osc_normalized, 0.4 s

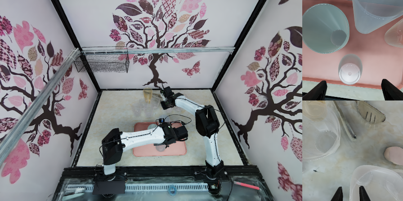R 477 -66 96, 47 13 -87, 39 -92 8, 24. L 176 -18 145, 39 6 -92, 15 -99 0, 80. Camera -138 47 896, 64 0 -77, -1 -100 -1

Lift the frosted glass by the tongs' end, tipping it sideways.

[0.000, 0.000, 0.000, -0.016, -0.006, 0.000, 0.84, 0.236, 0.025, 0.219, -0.612, -0.040, -0.085, -0.78]
